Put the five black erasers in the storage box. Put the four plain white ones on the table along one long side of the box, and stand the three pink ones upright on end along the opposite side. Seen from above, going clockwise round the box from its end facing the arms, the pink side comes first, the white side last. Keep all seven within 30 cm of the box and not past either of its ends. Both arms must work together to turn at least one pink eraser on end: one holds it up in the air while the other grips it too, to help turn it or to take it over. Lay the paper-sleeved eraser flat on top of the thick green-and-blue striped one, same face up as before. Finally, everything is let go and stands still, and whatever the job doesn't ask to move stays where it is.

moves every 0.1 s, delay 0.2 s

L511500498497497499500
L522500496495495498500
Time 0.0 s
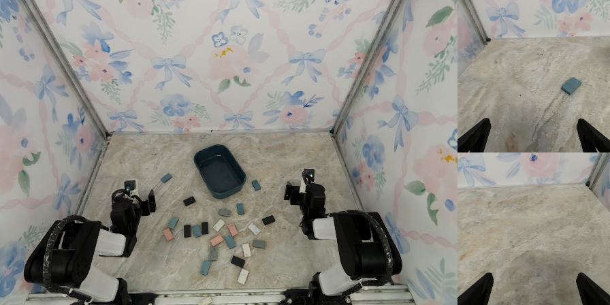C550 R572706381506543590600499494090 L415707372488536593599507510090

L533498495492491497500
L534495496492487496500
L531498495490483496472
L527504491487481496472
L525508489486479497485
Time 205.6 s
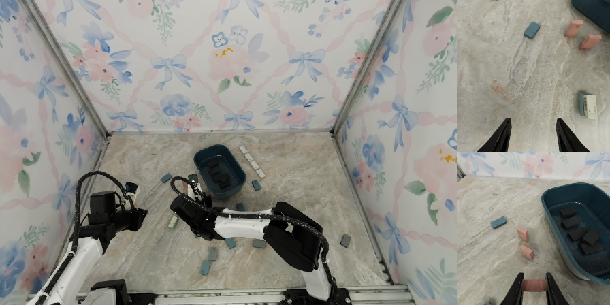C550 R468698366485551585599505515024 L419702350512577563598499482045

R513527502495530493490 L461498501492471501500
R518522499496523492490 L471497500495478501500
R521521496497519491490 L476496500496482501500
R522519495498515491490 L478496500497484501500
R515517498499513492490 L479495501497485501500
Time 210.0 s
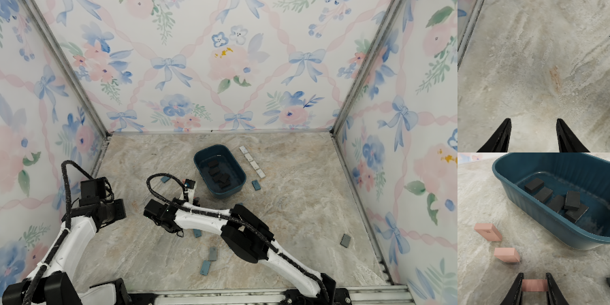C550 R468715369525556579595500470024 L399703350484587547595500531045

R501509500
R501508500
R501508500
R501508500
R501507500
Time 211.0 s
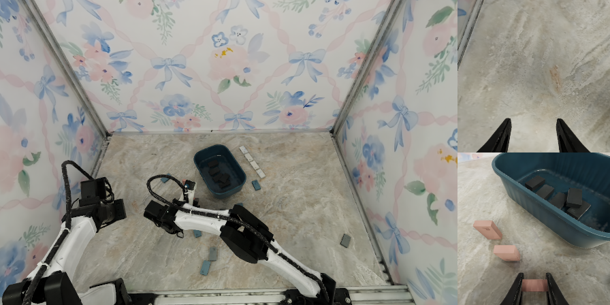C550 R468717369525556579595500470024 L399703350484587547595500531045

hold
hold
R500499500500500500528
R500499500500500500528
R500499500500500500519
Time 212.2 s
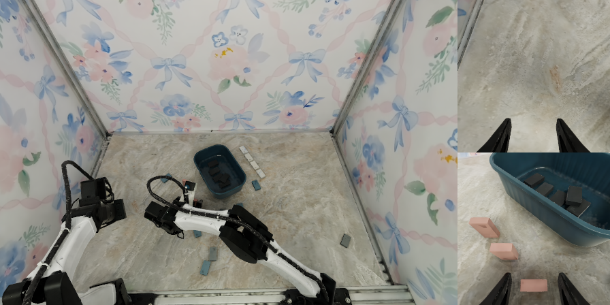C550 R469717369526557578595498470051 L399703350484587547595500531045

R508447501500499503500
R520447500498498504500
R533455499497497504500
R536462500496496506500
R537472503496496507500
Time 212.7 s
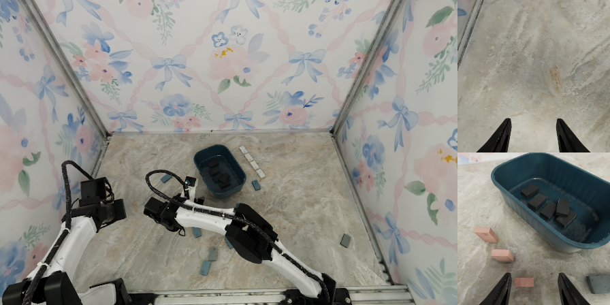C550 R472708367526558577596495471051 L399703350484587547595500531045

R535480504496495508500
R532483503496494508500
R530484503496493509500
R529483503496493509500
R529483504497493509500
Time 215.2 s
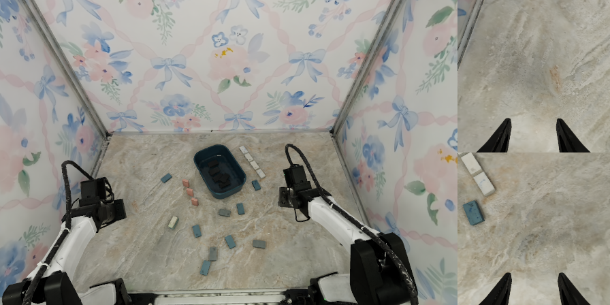C550 R559704364506586551600497493051 L399703350484587547595500531045

R508493502502493503500
R505492502502494503500
R500491503503494503500
R500491503503495503500
R501490504503495503500
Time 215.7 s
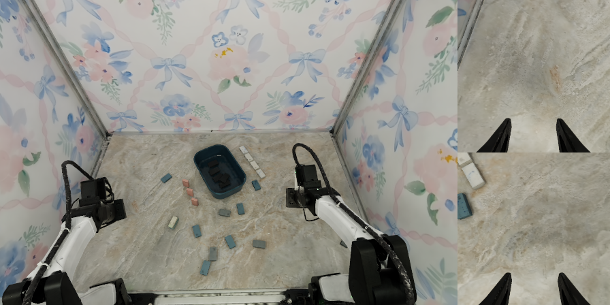C550 R565705364504588548600497497051 L399703350484587547595500531045

R504490504503496503500
R504490504503496503500
R501489505504496503500
R498489506505496503500
R496488507505497503500
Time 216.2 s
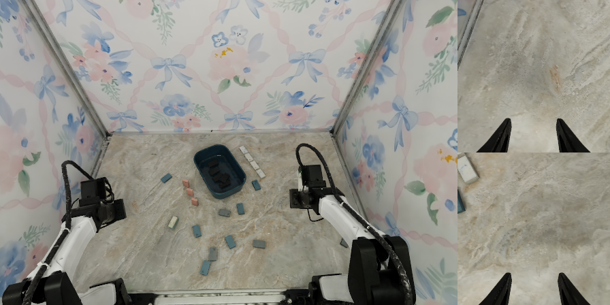C550 R568706363503589546600497499051 L399703350484587547595500531045

R496488507505497502500
R496488507505498502500
R496488507505498502500
R497488507505498502500
R498489507505499502500
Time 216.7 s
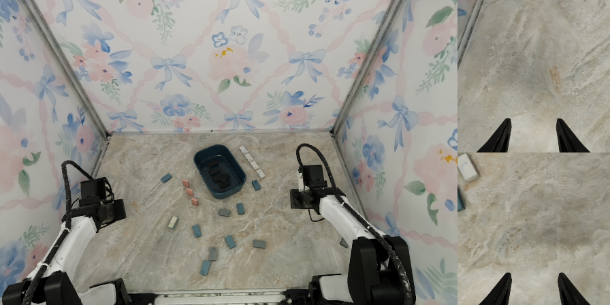C550 R568705363502589546600498501051 L399703350484587547595500531045

R499492506504499501500
R499495506503500501500
R499496505
R500497503
R500499502
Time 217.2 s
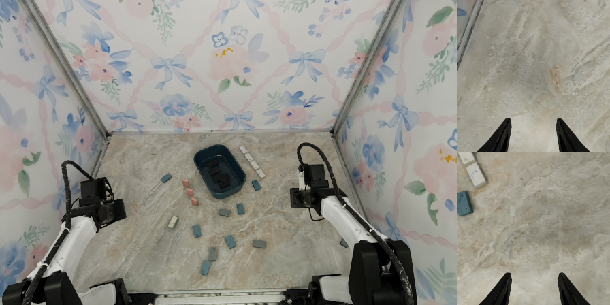C550 R567703364499587549600500502051 L399703350484587547595500531045

hold
hold
hold
hold
hold
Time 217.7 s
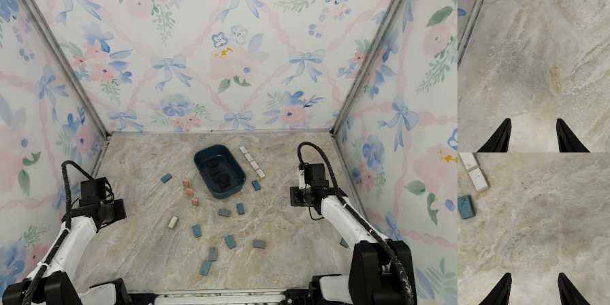C550 R567703365499587550600500502051 L399703350484587547595500531045

hold
hold
hold
hold
hold
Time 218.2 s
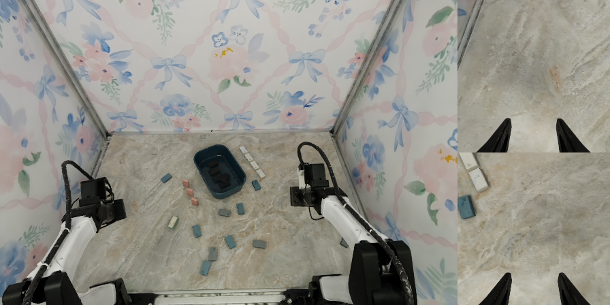C550 R567703365499587550600500502051 L399703350484587547595500531045

hold
hold
hold
hold
hold
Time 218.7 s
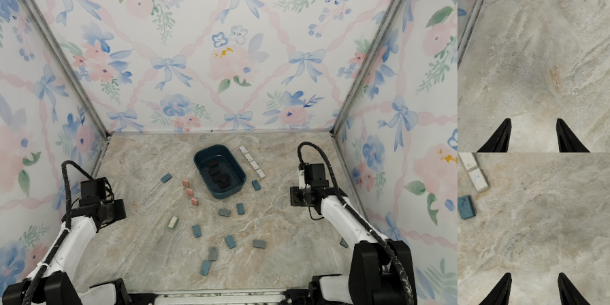C550 R567703365499587550600500502051 L399703350484587547595500531045

done
